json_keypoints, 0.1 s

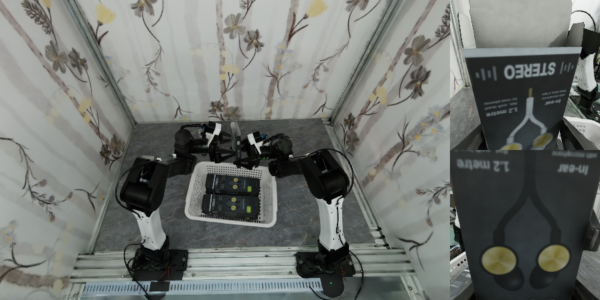R 346 28 206, -18 98 9, 98 18 -2, 71. L 347 34 262, -3 -100 7, -100 4 4, 72. Camera -155 44 883, 61 3 -79, 2 -100 -2
{"right": {"points": [367.1, -90.0, 194.8, 301.1, 19.3, 207.0, 390.2, 35.8, 204.9]}, "left": {"points": [351.3, 153.4, 252.9, 301.5, 35.4, 263.8, 393.5, 32.1, 259.7]}}

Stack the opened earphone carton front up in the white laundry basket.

{"right": {"points": [368.7, -93.0, 193.9, 307.5, 17.3, 208.1, 388.3, 32.1, 202.0]}, "left": {"points": [352.9, 154.9, 252.0, 305.2, 36.1, 261.8, 396.4, 34.4, 259.9]}}
